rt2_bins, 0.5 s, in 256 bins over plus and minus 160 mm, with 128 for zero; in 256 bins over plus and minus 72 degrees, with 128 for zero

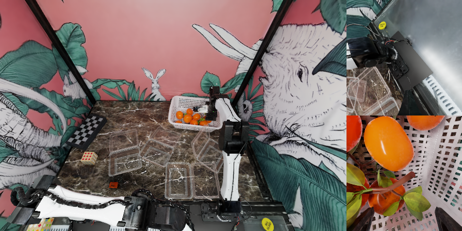R 552 -317 86, 37 -4 -93, 93 -8 37, 86. L -47 -132 170, -11 -71 -70, -77 51 -39, 0. Camera -52 -59 798, 64 -1 -77, 0 -100 1

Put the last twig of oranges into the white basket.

0 128 128 127 128 128 128 24 128 128 128 128 128 128 255
